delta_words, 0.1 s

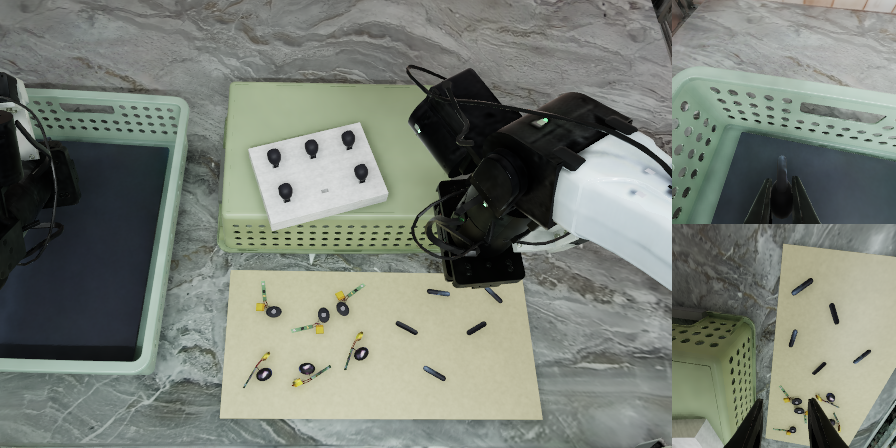R 163 595 253, 0 100 10, 11 9 -99, 33. L -309 648 398, -11 60 80, 99 -4 16, 14. Camera 712, 5 90 44, 100 -6 0

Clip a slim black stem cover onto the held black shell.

R open 1 L left 4 down 24 near 18 tipnear 6 ccw 1 close 14
